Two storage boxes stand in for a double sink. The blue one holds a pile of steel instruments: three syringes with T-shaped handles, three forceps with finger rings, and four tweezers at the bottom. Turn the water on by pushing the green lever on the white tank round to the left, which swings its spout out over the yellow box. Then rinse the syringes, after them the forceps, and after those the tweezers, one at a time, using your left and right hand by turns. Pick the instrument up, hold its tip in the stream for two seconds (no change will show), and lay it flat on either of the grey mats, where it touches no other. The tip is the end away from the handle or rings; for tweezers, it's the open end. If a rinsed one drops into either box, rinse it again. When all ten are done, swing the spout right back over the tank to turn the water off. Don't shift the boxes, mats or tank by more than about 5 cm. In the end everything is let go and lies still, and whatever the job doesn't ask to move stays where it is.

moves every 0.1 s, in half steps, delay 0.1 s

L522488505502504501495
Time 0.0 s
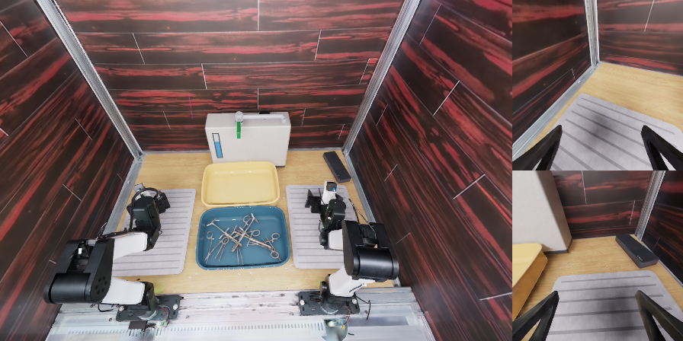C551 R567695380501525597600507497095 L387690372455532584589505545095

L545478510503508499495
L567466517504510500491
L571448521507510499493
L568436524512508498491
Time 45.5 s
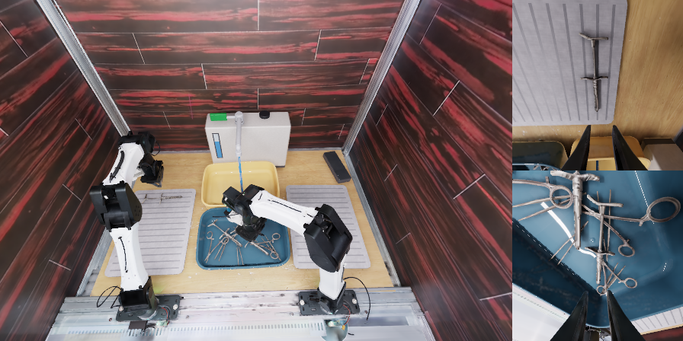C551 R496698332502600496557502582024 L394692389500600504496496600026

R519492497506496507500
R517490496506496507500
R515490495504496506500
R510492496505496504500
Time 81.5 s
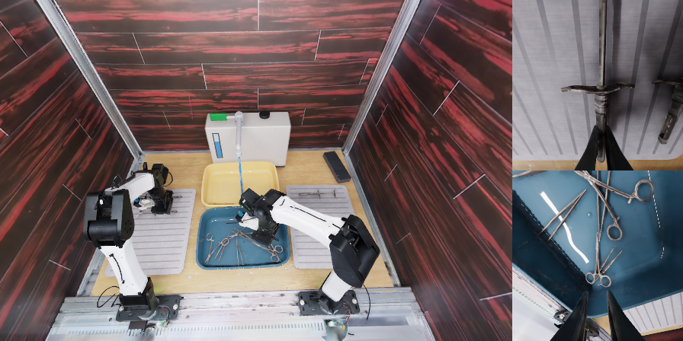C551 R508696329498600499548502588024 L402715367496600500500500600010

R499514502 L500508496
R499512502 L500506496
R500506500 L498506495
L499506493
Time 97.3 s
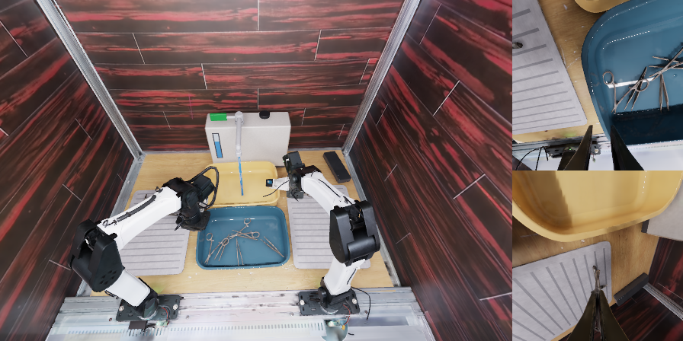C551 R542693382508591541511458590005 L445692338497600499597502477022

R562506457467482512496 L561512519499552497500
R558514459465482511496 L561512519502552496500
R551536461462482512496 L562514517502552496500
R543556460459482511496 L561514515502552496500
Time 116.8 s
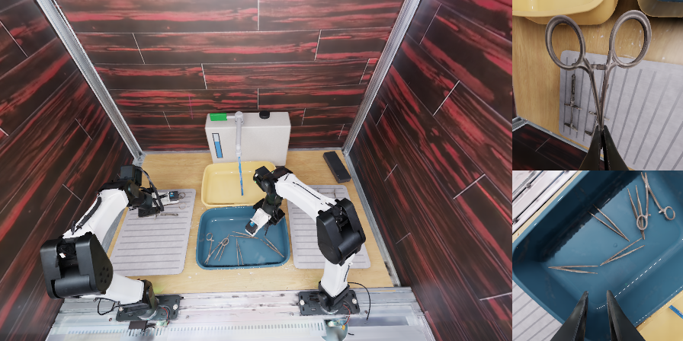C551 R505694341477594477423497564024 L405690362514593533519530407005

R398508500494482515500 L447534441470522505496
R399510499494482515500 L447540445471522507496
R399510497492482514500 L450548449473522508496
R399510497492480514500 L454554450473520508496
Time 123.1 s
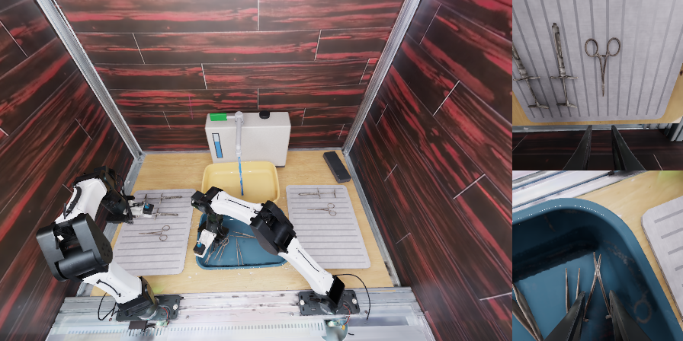C551 R454714328482588455406499535030 L380692349503600501498501400024

R501546498500500494500 L502502494
R498540499500500494500
R498534499500500494500
R499532497500500494500
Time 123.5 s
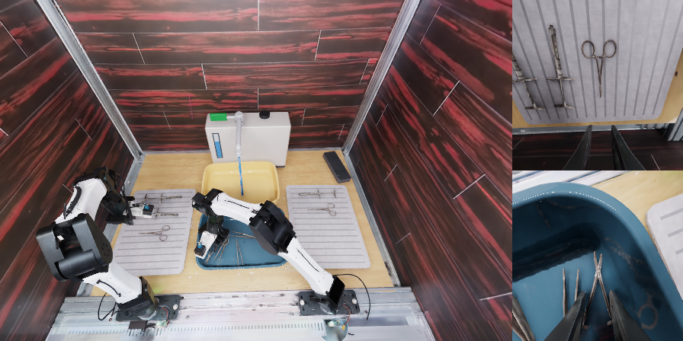C551 R454717328482588455406499535030 L381692347504600499498499400024

R499530497500500494500
R499530497500500494500
R499526497
R500516500
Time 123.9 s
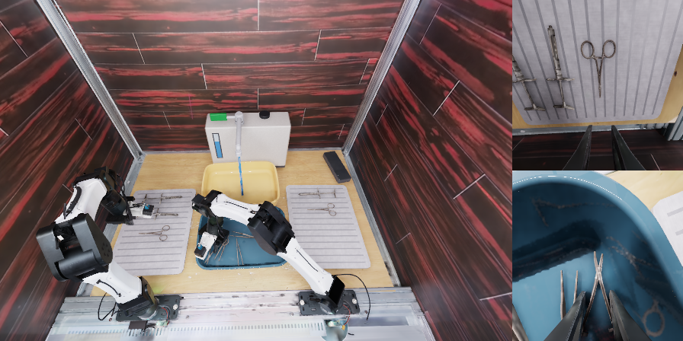C551 R455719328483588455406500535030 L381692347504600499498499400024

R499510502501500498470
R499510502501500498470
R500510500501500498487
R499510502501498498494
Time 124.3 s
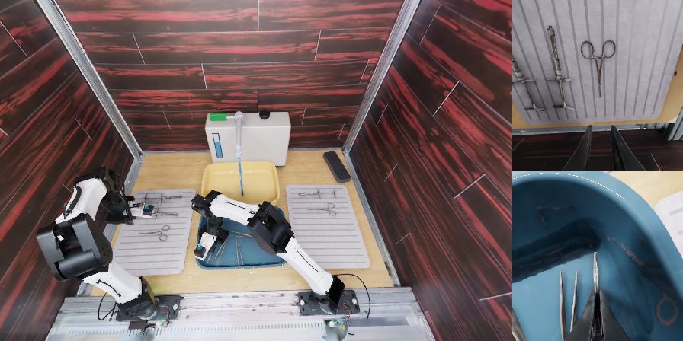C551 R454720328484588455407501536007 L381692347504600499498499400024

R499510502501498498494
R499510502501498498494
R499510502
R499510502
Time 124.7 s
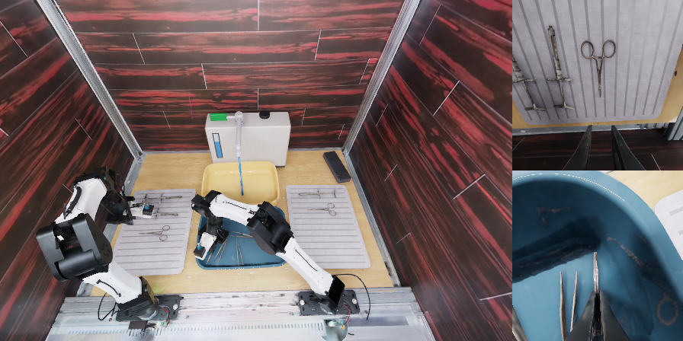C551 R454720328485588455407502536007 L381692347504600499498499400024

R499494502
R499480502
R499456502503498503494
R499430502503500508494
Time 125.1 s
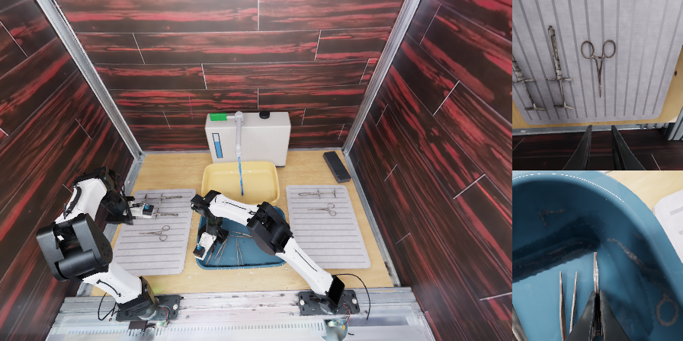C551 R454719328485588455406502535007 L381692347504600499498499400024

R503406499502500510494
R503388499503500512494
R500376500506500516494
R500374500506500518494
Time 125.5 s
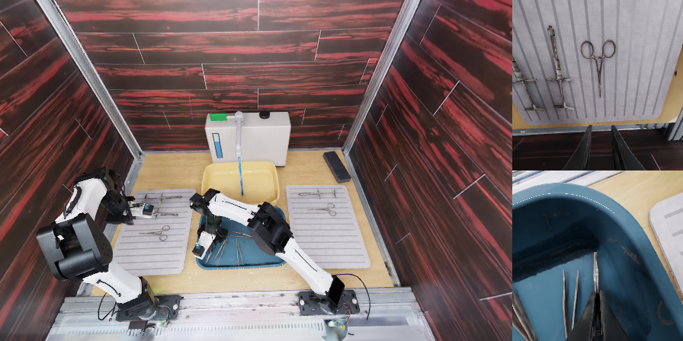C551 R454716328485588456406502535007 L381692347504600499498499400024

R503392499505500515494
R503406499503500514494
R506416496502500512494
R505416498502500512494
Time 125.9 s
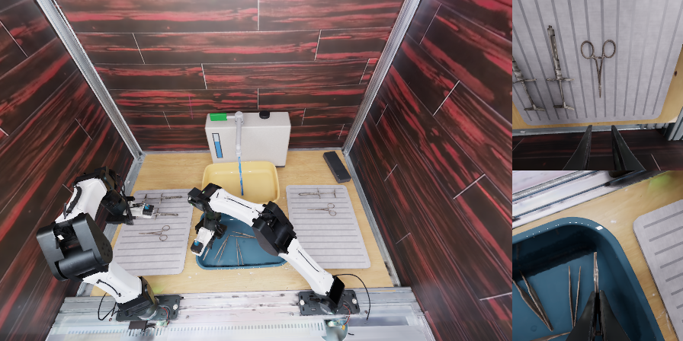C551 R454708328483589458406498535007 L381692347504600499498499400024

R503412499503500514494
R503410499503500514494
R503412497503500514494
R505414498503500514494
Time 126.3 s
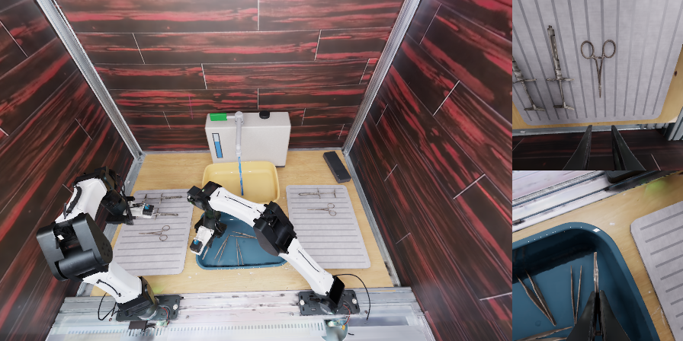C551 R454706328482589458406498535007 L381692347504600499498499400024

R505418498503500514494
R505422498503500514494
R503426499503500514494
R503430499501500513494
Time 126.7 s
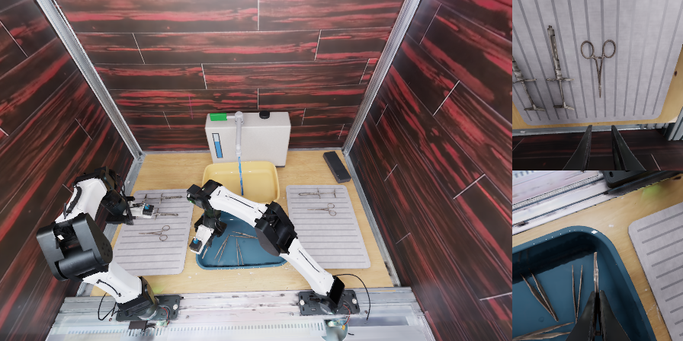C551 R454703328482589458406497535007 L381692347504600499498499400024

R503432499501500513494
R503434497501500513494
R505438498502500512494
R503442497502500512494
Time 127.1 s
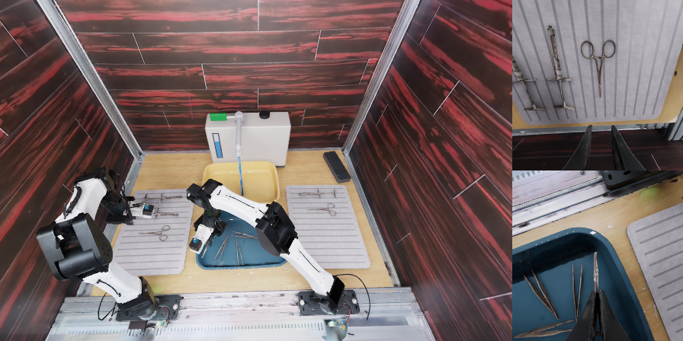C551 R454702328481589458406496535007 L381692347504600499498499400024

R502456496501500509494
R499476497498500506494
R498496499
R500506500
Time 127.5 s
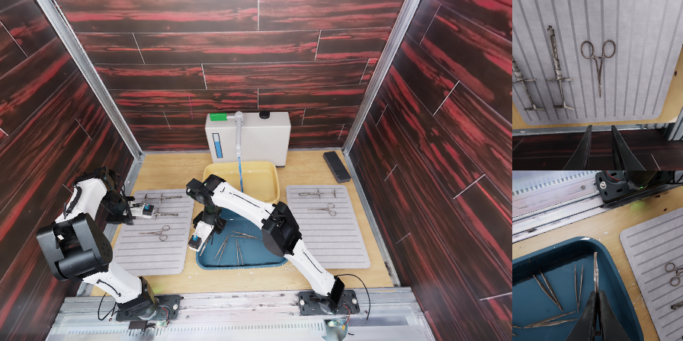C551 R454694327477589460407491535007 L381692347504600499498499400024

R501510503
R501510503
R501510503
R499510502
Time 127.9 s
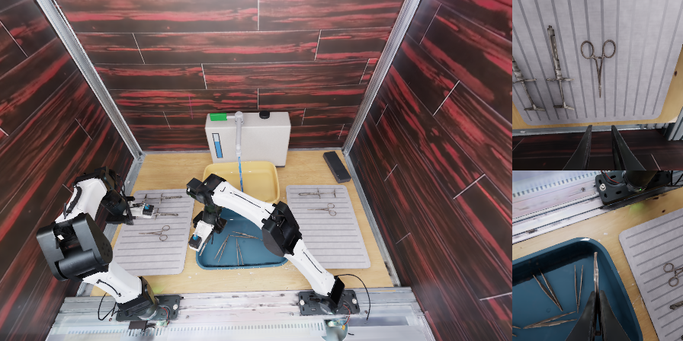C551 R454693327476588459407491535007 L381692347504600499498499400024

R500510500
R500510500
R500510500
R500510500
R500510500
R500510500
R500508500
R500508500
R500506500
R500504500
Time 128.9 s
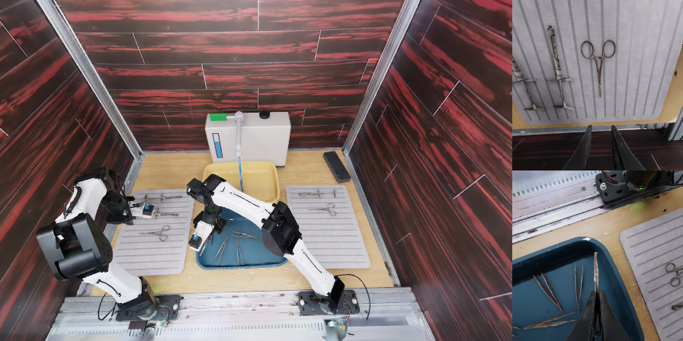C551 R454694327477588459407492535007 L381692347504600499498499400024

hold
hold
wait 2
R512498523505512504494 L518498493499484502500
R527496544510524507494 L536498487499470502500
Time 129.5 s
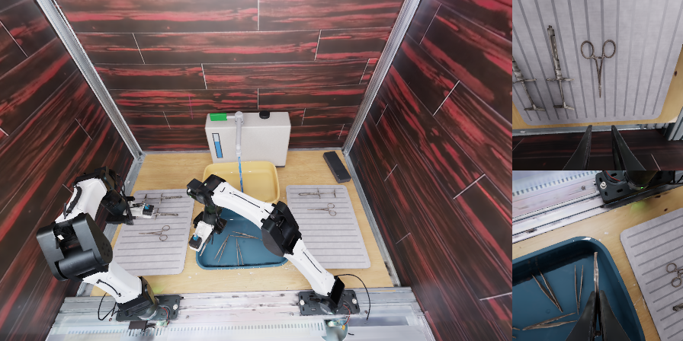C551 R454695327477588459407492535007 L381692347504600499498499400024

R539486568517536511494 L552498479499456502500
R534456588527542518494 L562496472501448503500
R529442597534546523494 L560490471503444503500
R527446596535546521494 L557490472503440503500
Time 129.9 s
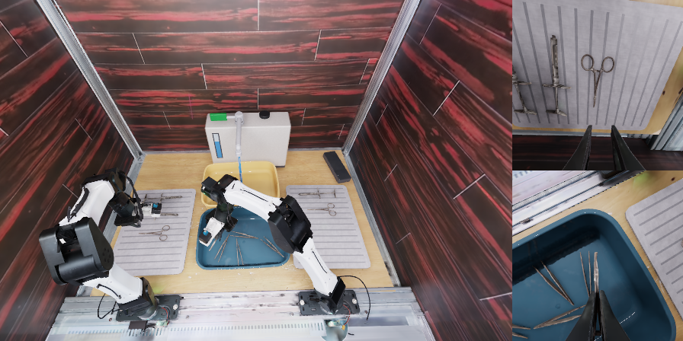C551 R462699335471589464413492549007 L389693345504600497515497401024

R529458595533546518494 L555494473502438505500
R531464598532548516494 L555496471500438504500
R532464598532548516494 L555496471500438504500
R533458601534550517494 L554496471501436503500
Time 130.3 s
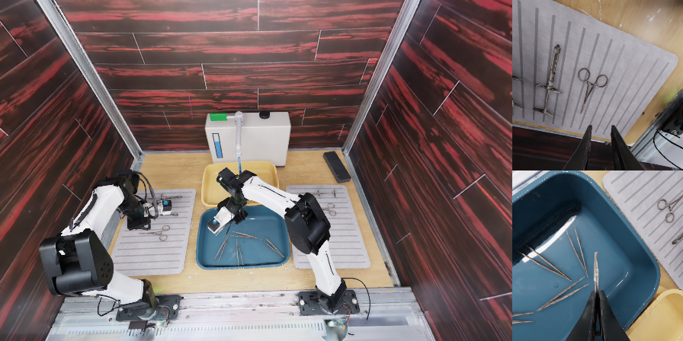C551 R469697345461590479425483564007 L397692342503600498536497407024

R533454601534550517494 L554496469501436503500
R535452602534550517494 L553496466501436503500
R535450604534550517494 L555496467500436504500
R537452602534550517494 L553498466498434504500
